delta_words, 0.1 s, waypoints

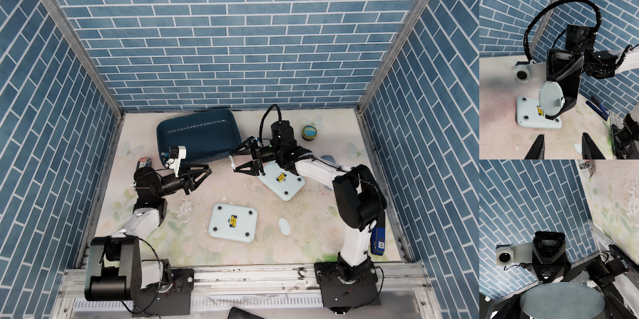R -26 770 451, -97 14 -19, 21 90 -39, 66. L -118 746 408, 91 1 41, 36 -50 -79, 28. Camera 980, -1 86 51, 100 1 0

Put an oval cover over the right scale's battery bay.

R right 28 down 13 near 4 tipaway 9 ccw 6 tipright 7 close 3 L left 4 down 4 away 4 tipnear 13 tipright 5 open 10
